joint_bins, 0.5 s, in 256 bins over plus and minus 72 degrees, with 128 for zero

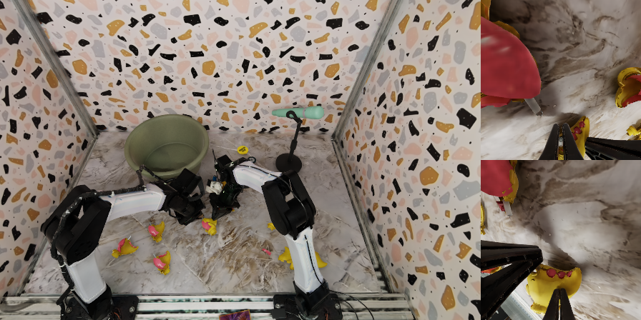R joints 33 122 89 -57 -33 8, 283 -14 40, -29 45 -84, 34 -77 -54, 1. L joints -37 105 63 -27 11 -67, 292 38 31, 17 -37 -91, 43 -80 41, 4. Camera -161 -72 876, 65 -4 -76, -2 -100 3

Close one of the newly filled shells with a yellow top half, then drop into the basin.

127 127 131 123 128 126 4 128 128 128 128 128 128 0
